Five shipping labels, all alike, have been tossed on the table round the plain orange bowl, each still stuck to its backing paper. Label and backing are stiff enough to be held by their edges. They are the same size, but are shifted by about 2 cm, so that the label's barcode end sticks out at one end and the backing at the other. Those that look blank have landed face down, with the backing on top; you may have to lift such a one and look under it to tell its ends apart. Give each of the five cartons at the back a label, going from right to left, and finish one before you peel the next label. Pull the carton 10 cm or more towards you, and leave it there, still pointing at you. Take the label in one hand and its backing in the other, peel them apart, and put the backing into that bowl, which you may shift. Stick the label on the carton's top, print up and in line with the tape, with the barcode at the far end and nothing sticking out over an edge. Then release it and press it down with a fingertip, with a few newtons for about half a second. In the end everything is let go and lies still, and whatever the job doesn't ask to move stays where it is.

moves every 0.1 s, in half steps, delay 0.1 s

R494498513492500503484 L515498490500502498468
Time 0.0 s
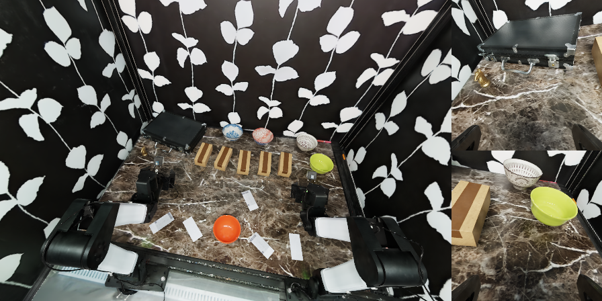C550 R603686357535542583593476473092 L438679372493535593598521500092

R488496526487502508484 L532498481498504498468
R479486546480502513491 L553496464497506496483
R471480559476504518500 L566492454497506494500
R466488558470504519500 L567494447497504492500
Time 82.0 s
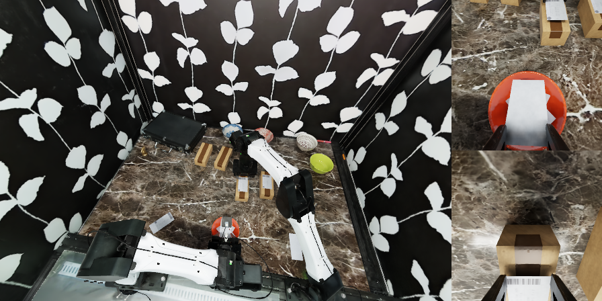C550 R531690366500600498600499490040 L509680303505566575600500493040

hold
hold
hold
hold
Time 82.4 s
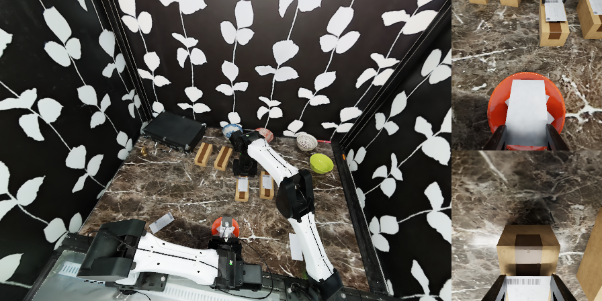C550 R531690366500600499600499490040 L510680303505565576600500493040

hold
R500512500 L498514500
R500526500 L498528500
R500528498 L498544500
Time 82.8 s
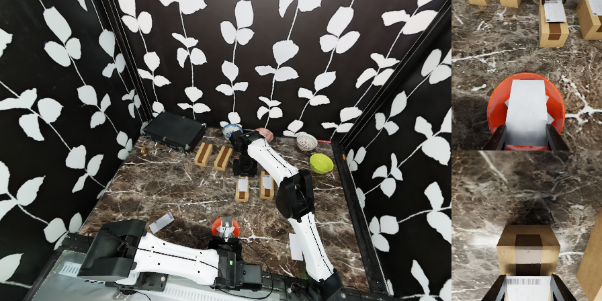C550 R530690366500600499600500490040 L510680304505565576600500493040

R500526498 L492558499
R498514502500498500514 L492546499
R498510502500500500512 L494530501
R497482505505500503509 L496512501
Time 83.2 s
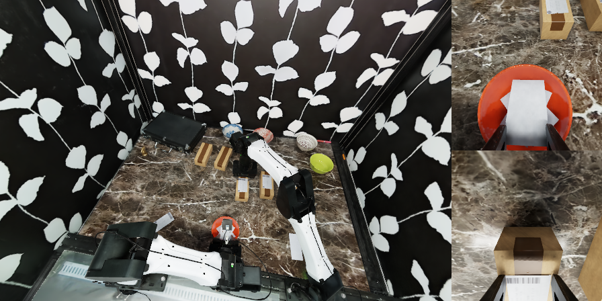C550 R531692366500600499600500490047 L510687303505565576600500493040

R497454507511500506500 L492508501
R485454492511500506515 L488508502498500502514
R474458476511498506515 L486508502498500502511
R472488464504500501528 L488506502498500502508
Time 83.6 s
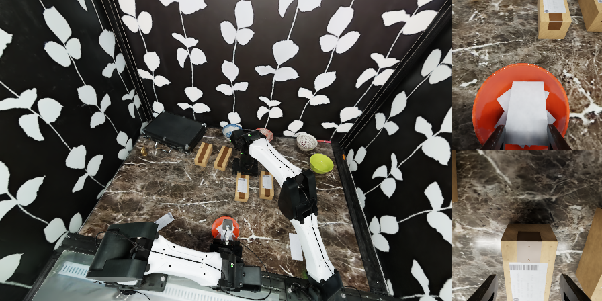C550 R530685366497600504600503491066 L510688304505565576600500493051

R468520460498500498520 L494500499
R476536473493502497510 L498484498
R488536488493504497500 L498474498
R498530498496506499500 L498466498
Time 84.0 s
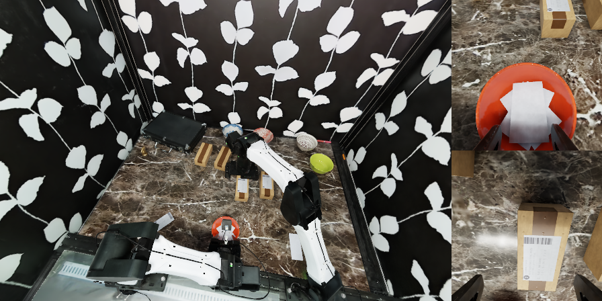C550 R525684360497600502600503493085 L509687304505565576600501493051

R500532498496504499500 L500464498
R500534500495504497500 L504464497
R502536498495504497500 L506466497
R502536498495504497500 L504466497
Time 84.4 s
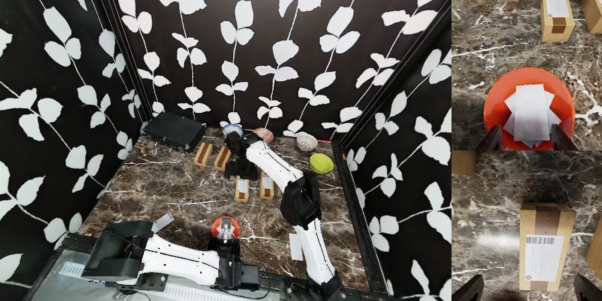C550 R525685360497600503600503493085 L509684304505565576600501493051

R502538498493504497500 L504466497
R501536496493504497500 L504470497
R502536498493504497500 L504476497
R502536498493504497500 L506480497
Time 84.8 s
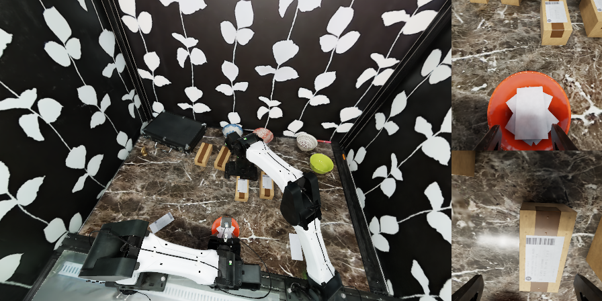C550 R525685360497600503600503493085 L509682304504565576600501493051

R502536498493504497500 L504484497
R502536498495504497500 L506484497
R502536498495504497500 L506484497
R501534496495502495500 L506486497
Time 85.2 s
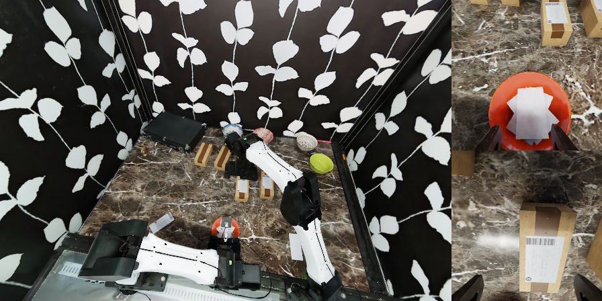C550 R525686360497600502600503492085 L509681304505565576600501493051

R500526498495502497500 L503492495
R500520500
R502510500 L499502496
hold
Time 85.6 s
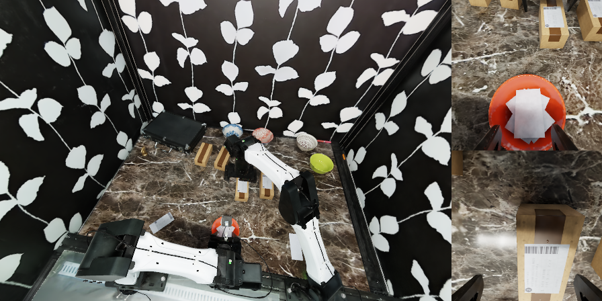C550 R525689360498600501600502491085 L509679304505565576600500493051

hold
hold
hold
hold
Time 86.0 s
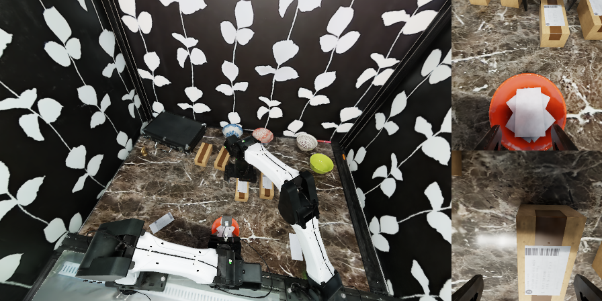C550 R525690360498600501600502491085 L509680304505565576600501493051

R500498498500500500460
R500498500500500500460
R500498500500500500465
R502498500500500500485
